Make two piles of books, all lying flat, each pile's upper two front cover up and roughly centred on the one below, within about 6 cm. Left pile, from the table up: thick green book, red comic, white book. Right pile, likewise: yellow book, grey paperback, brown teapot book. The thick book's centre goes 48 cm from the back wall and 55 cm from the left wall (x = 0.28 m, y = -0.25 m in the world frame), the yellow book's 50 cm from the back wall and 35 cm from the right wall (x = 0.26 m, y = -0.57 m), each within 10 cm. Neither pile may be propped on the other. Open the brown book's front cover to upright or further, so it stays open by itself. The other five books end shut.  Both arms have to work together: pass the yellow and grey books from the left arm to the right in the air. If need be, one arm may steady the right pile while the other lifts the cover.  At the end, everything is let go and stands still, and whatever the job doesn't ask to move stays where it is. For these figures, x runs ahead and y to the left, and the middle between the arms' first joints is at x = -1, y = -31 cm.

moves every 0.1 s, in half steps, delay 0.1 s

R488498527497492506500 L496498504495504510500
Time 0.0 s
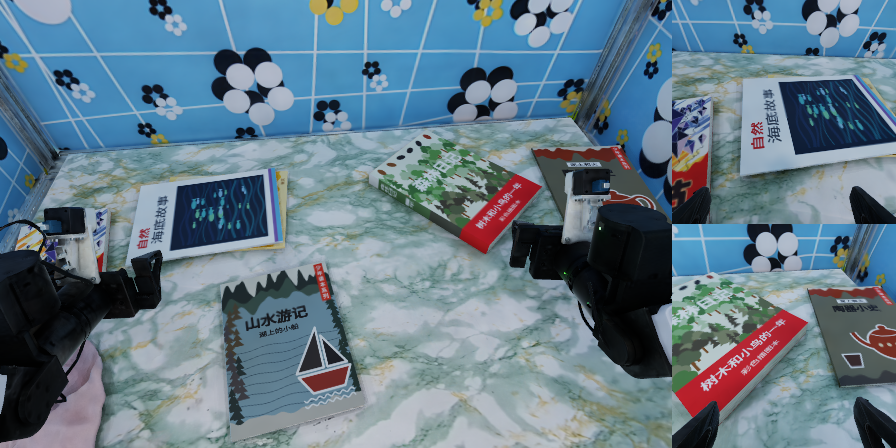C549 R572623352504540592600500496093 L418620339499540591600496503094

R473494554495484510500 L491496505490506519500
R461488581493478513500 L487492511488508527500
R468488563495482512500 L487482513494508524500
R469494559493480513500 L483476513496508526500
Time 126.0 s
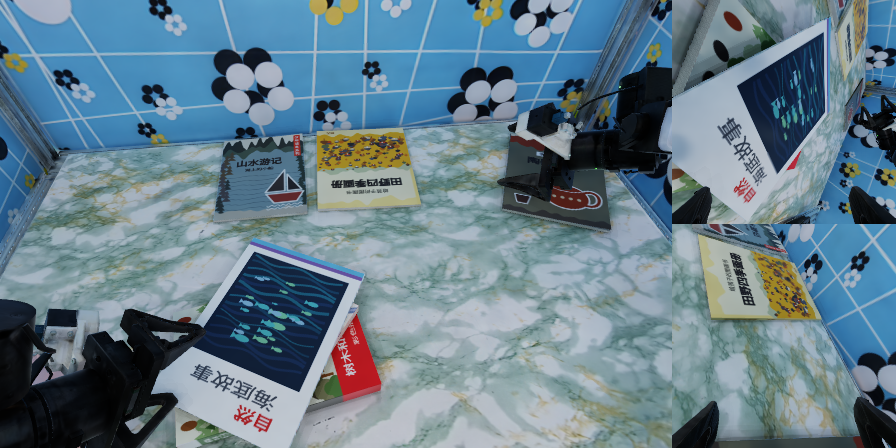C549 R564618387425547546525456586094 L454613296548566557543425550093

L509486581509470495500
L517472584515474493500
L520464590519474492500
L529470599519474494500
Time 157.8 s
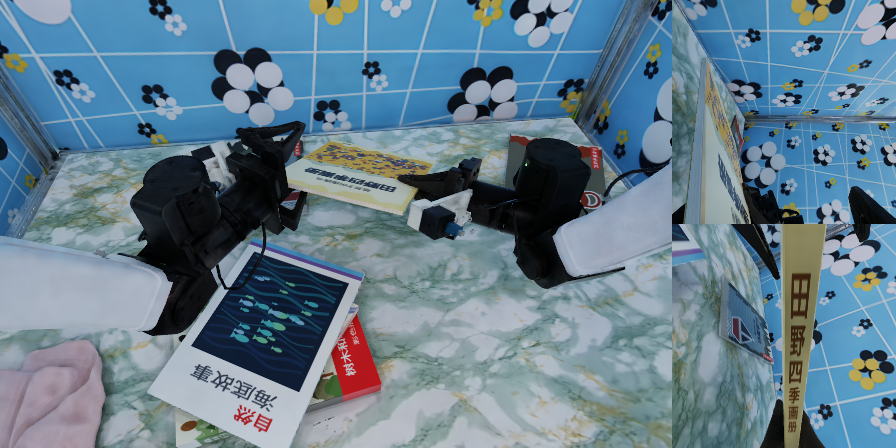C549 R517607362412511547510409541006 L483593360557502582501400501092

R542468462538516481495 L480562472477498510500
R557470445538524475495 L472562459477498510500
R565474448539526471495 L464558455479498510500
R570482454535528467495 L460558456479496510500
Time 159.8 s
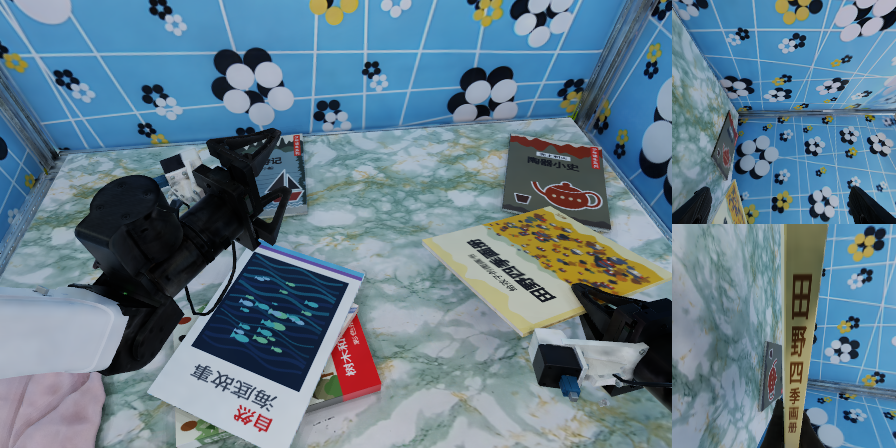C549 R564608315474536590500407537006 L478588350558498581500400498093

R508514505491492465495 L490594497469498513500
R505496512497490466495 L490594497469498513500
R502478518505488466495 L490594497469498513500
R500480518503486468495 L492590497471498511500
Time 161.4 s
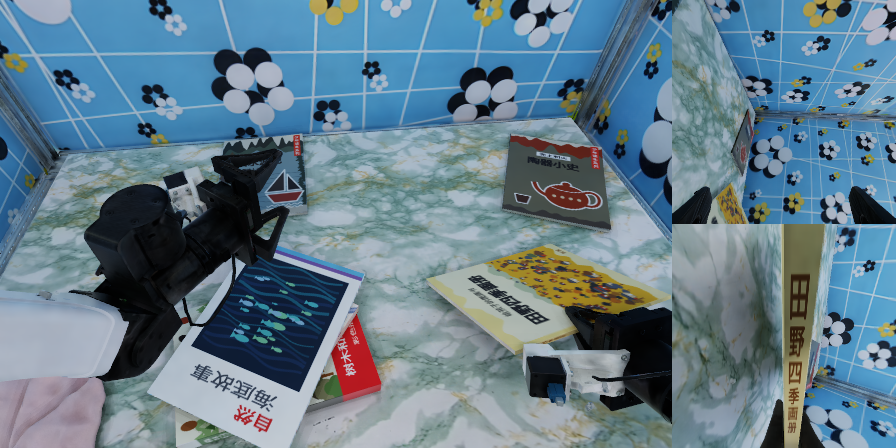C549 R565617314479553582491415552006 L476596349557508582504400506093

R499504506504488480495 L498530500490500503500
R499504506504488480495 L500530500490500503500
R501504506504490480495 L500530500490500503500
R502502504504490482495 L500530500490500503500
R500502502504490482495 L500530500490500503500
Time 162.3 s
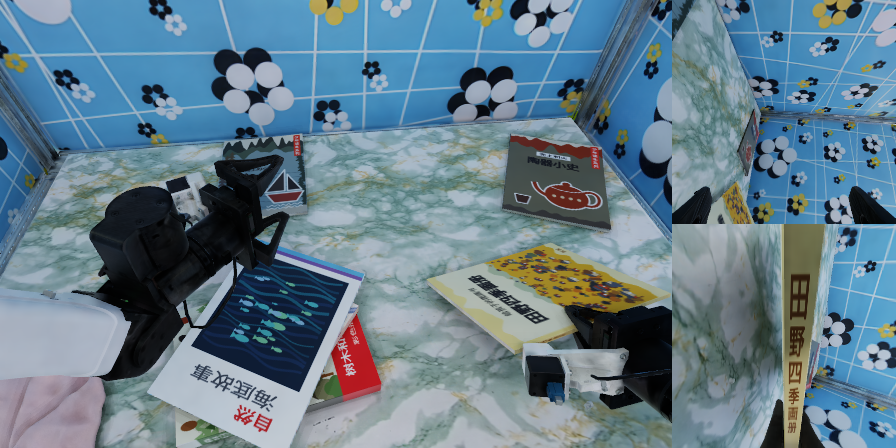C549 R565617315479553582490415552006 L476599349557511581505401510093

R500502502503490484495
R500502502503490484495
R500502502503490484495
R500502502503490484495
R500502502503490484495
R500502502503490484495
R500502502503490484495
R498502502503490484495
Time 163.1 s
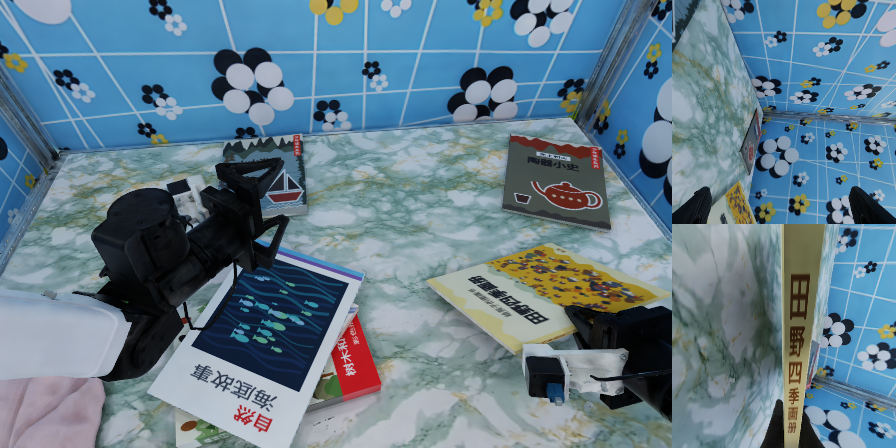C549 R565618315480553582489415552006 L476600349557512581506401511093

R498500502505492486495
R498498502505494490495
R500498504505496492495
R500496502505496494495
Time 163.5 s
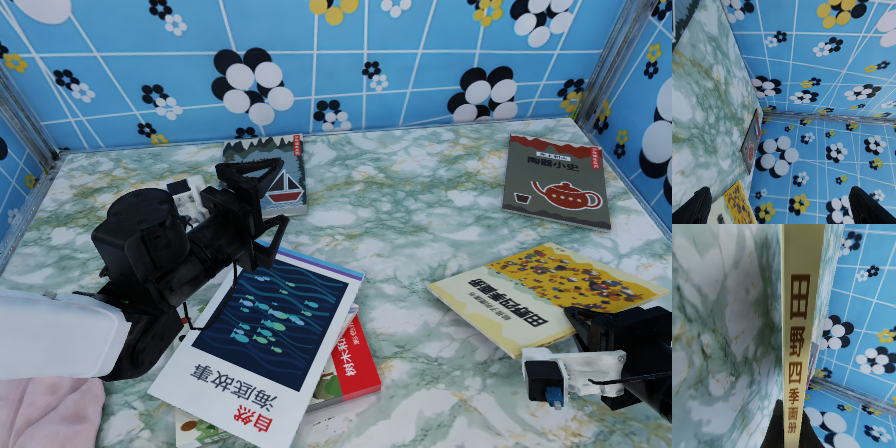C549 R565618315480554582485416552006 L476600349557512581506401511093

R500496502505496494495
R500502502499496494540
R500508502493496493540
R500512502488498495540
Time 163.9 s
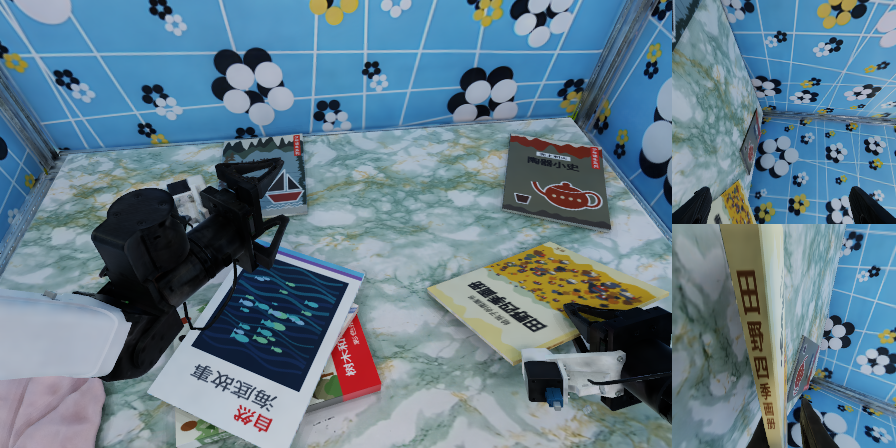C549 R565619314480556581484417553031 L476600349557512581505401511093

R502504504489498493540
R503492510493498493540
R501484516494498495523
R500482522496498496507
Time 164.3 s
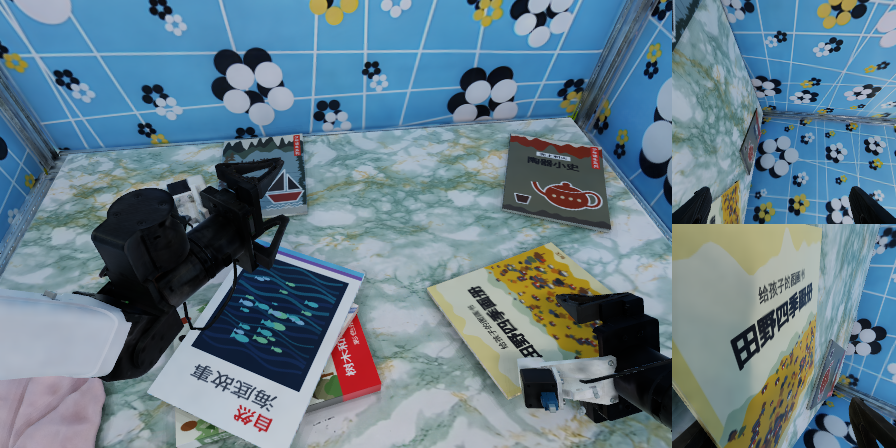C549 R566626313481566572484425564089 L476600349557512581505401511093

R500484524498498496500
R500488526498498496500
R500488528501496494500
R501494530503496494500
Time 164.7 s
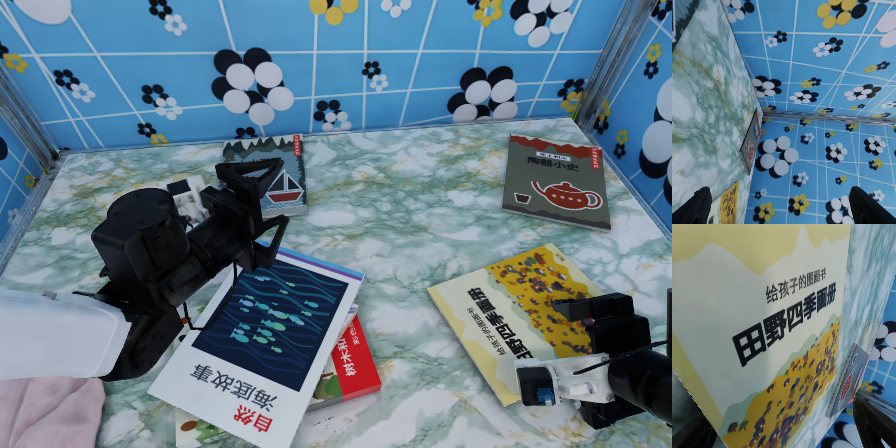C549 R566631312482575563485434574093 L476600349557512581505401511093

R502502526502496496500
R505504510499496494500
R509504491493496493500
R512506473487494491500
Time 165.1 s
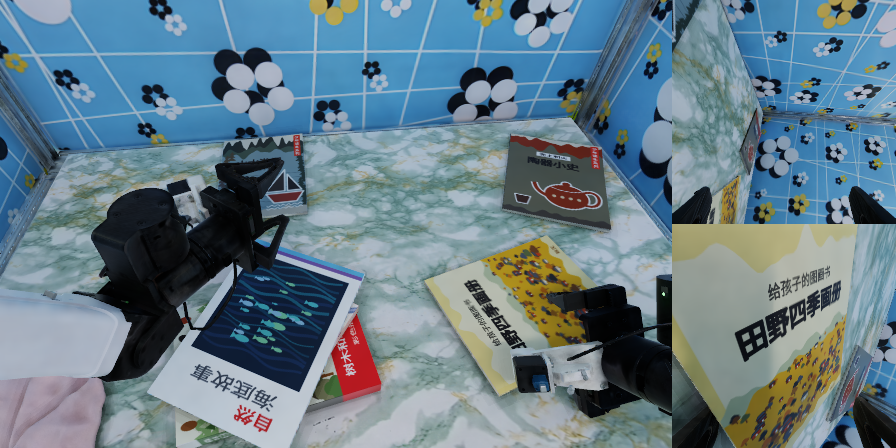C549 R566631315482575564485434574093 L476600349557512581505401511093

R515508463481494490500
R516512457477494490500
R514512457477492490500
R509482465483492492500
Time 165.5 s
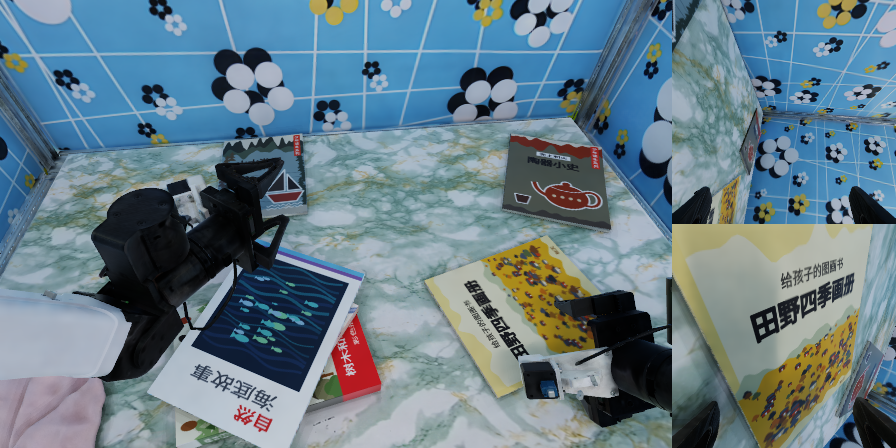C549 R569632311485579559485439578093 L476600349557512581505401511093

R505456470487490493500
R508432497494490495500
R516420520498492496500
R517426530500492498500
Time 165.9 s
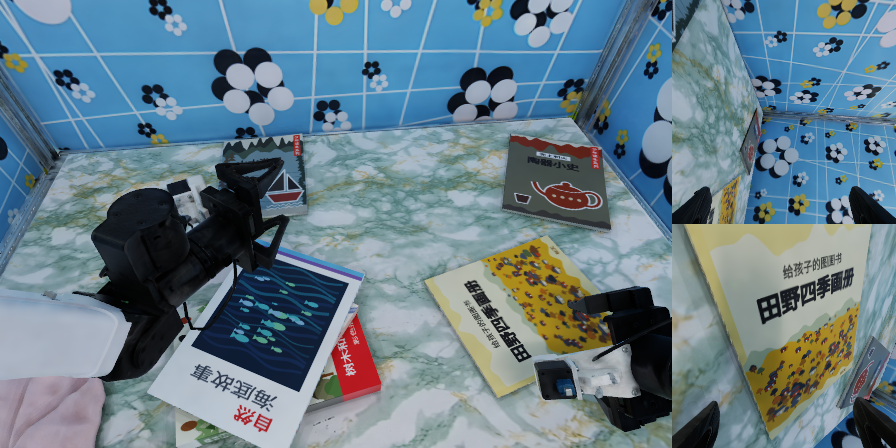C549 R571625310487582555485443581093 L476600349557512581505401511093

R522454542500490498500 L482504517496490502500
R527474557502490500500 L463510531492482501500
R532484571506490499500 L450514546490476503500
R522478568512488499500 L452506546492476501500
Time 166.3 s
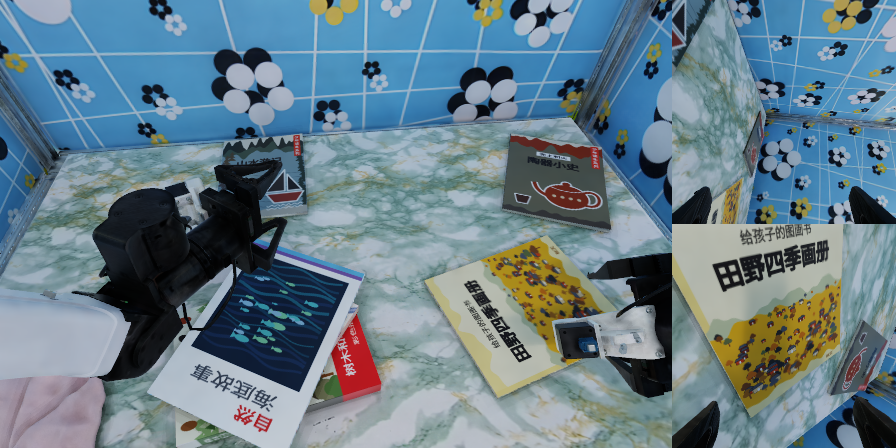C549 R576621316487585552488447584093 L474601350554515583506401514093

R525468579518488498500 L451504550492476501500
R530460587522490496500 L451514552490474501500
R539464598520492498500 L443520557488470503500
R529468581520492496500 L452518548490474503500
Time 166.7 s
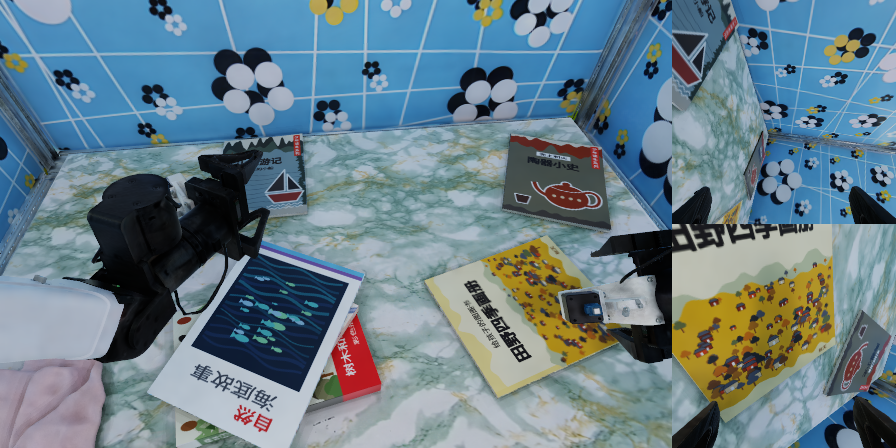C549 R582621327487584552490446584093 L466602357543519588505402519093

R529468581520492496500 L450518548488474503500
R531468583518492498500 L447518550488472503500
R542470596518492498500 L439520557486470503500
R533472579516492497500 L448520548488474503500
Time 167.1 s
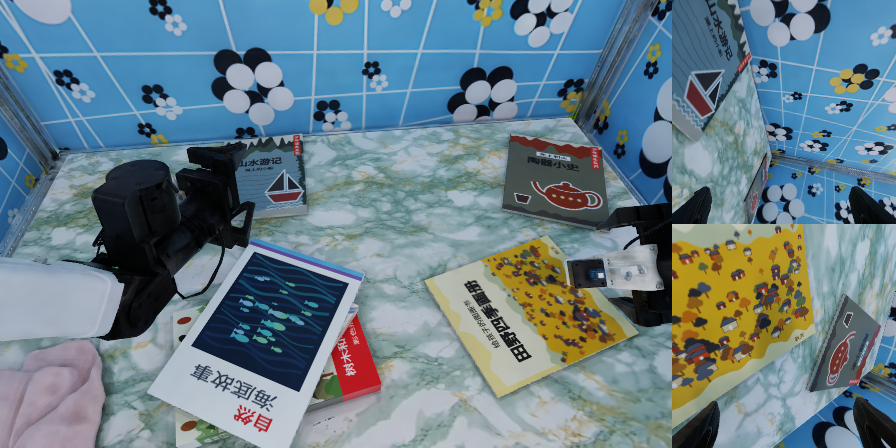C549 R587620336487582555492444582093 L461604362534524591504403524093

R531472577516492495500 L446522545488474503500
R533472579516492497500 L446524547488472503500
R542474592516494497500 L439526555486470503500
R534476573514494497500 L448520546488474503500
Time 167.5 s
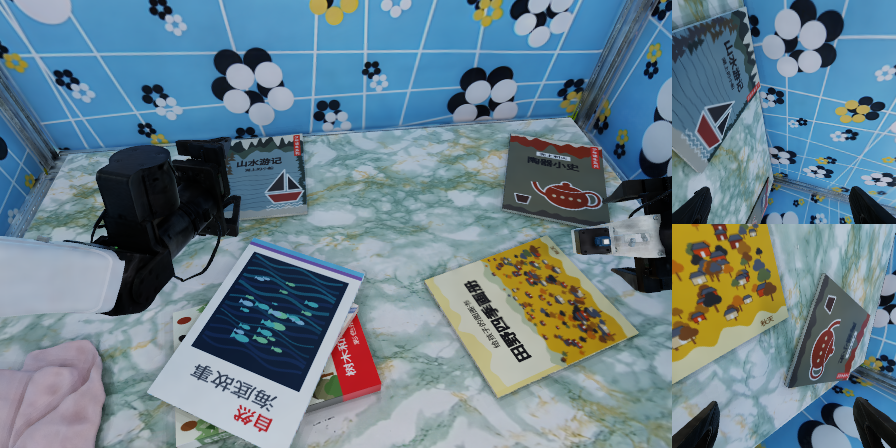C549 R593620348487580558494441580093 L454606368522529593502405530093

R532476573514492497500 L455538536490478503500
R533476577514492497500 L461558529492480501500
R542476590514494497500 L463574529492482501500
R532480571512494497500 L468556525496484502500
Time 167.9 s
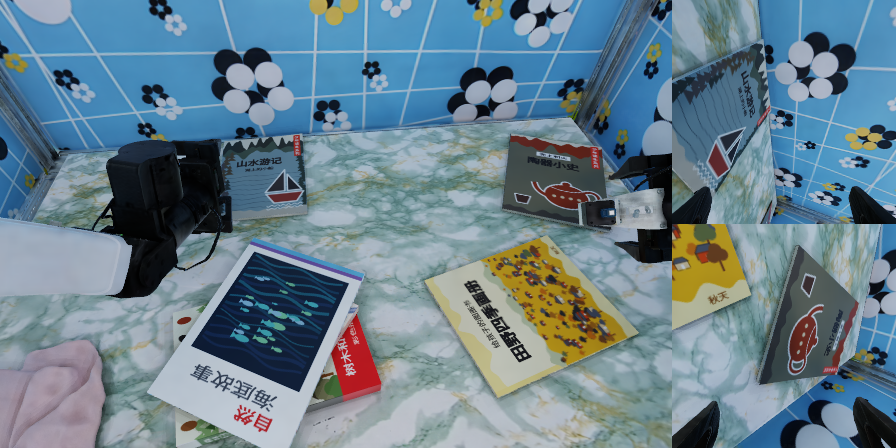C549 R599619359487578561495438578093 L448613372513536592500407536093

R532480569512494499500 L476516524504488500500
R534480573512496499500 L484482523510492499500
R543482586512498501500 L490474523510494499500
R532484569510496501500 L490478519508494499500
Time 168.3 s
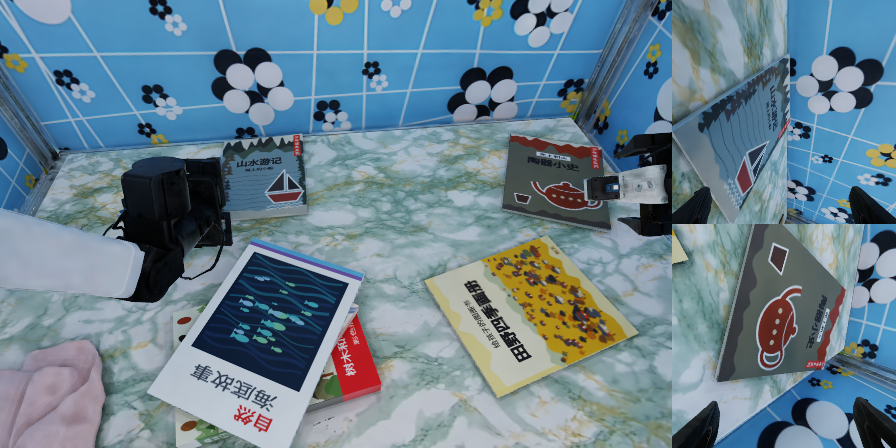C549 R604618370488576564496435576093 L446620373509540591500408540093

R532486567510496501500 L488484517508494499500
R534484569510496501500 L489486515506496499500
R541486582510498501500 L491486515506496499500
R531490563506498501500 L491488515506496499500
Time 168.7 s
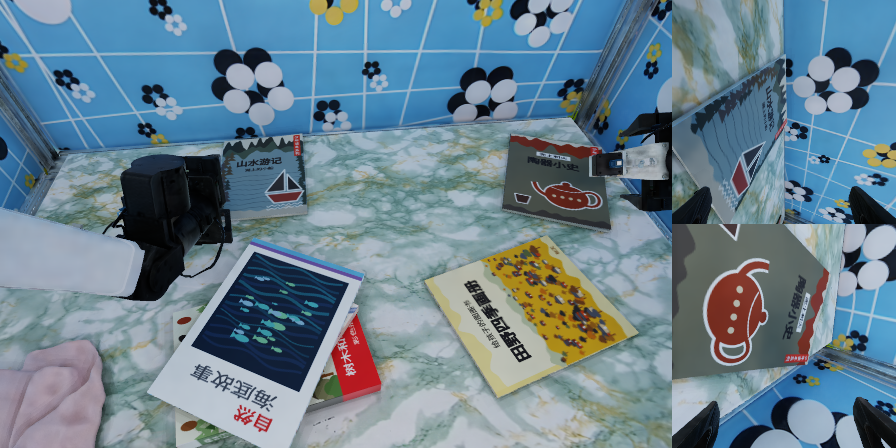C549 R610617381489573568497432573093 L446620373509539592500408539093

R531494559504498502500 L491486515506496499500
R533496561504498502500 L491488515506496499500
R541496576506498503500 L491486515506496499500
R531500557 L491486515506496501500
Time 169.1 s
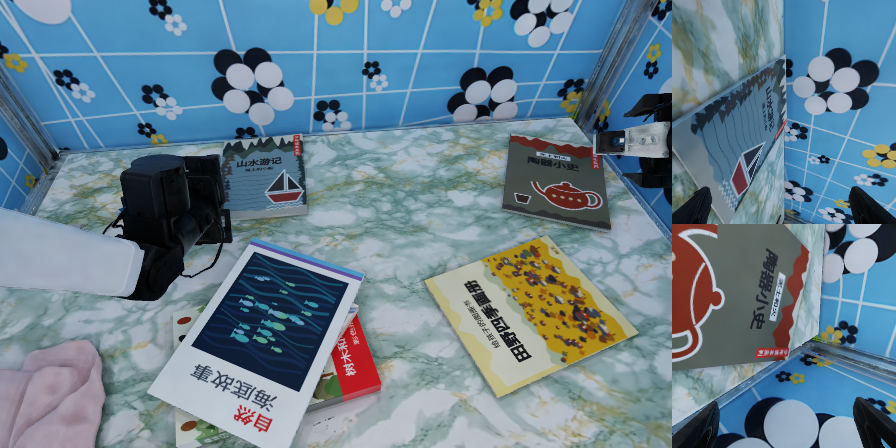C549 R616616393490571570499429571093 L446620373509539592499408539093

R522528544502496502500 L491488515506496501500
R517548536 L491488515506496501500
R519560538504496502500 L491486515506496501500
R515544529504496500500 L491486515506496501500
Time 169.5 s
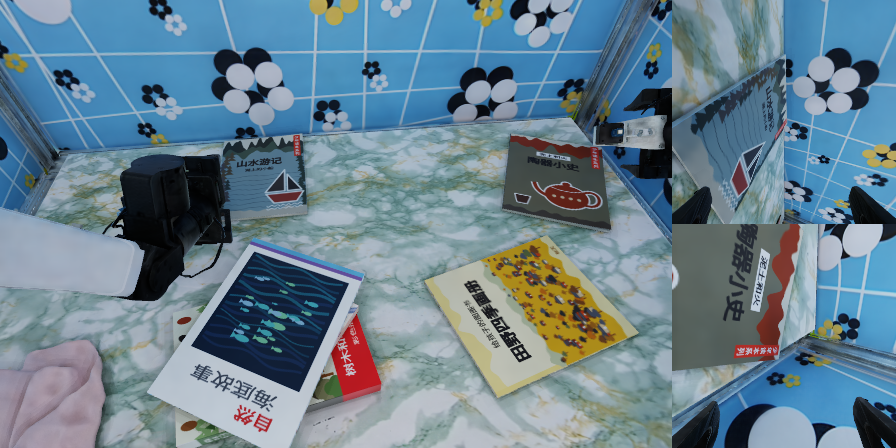C549 R620621400490570570501429571093 L446620373509539592499408539093

R510524519506496499500 L491488515506496501500
R508504519510494495500 L491488515506496501500
R506500519512494495500 L491486515506496501500
R505514514509494495500 L491486515506496501500
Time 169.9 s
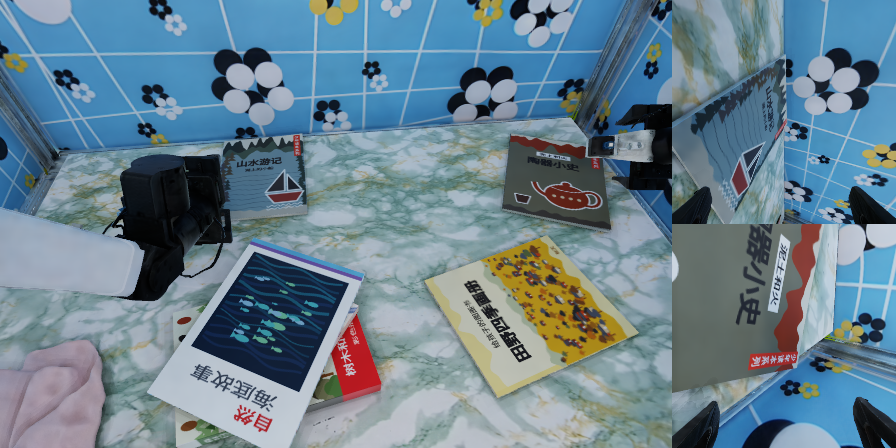C549 R622627401489571570503430571093 L446620373509539592499408539093

R503528508504494496500 L491488515506496501500
R500540504502494498500 L491488515506496501500
R500536502502494498500 L491488515506496501500
R498532500500494500500 L491486515506496501500
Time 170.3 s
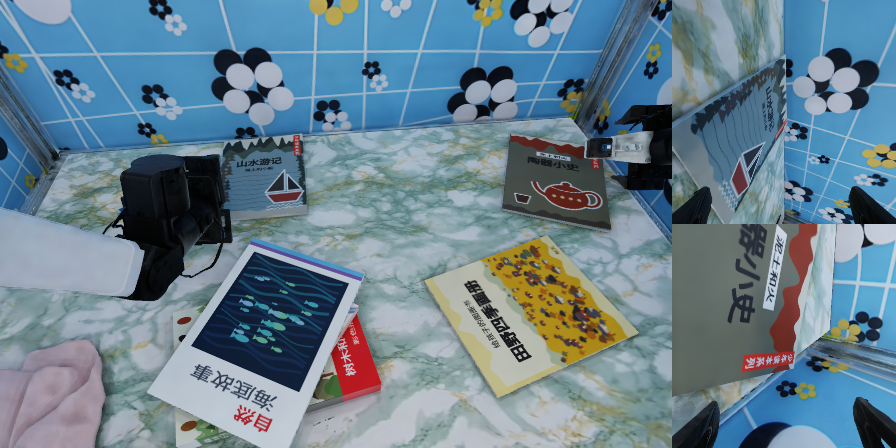C549 R622629402490569571502428570093 L446620373509539592499408539093

R498524498500494500500 L491488515506496501500
R498526496498494500500 L491490513506496501500
R497532494496494500500 L493492511
R497536492494494501500 L493494511
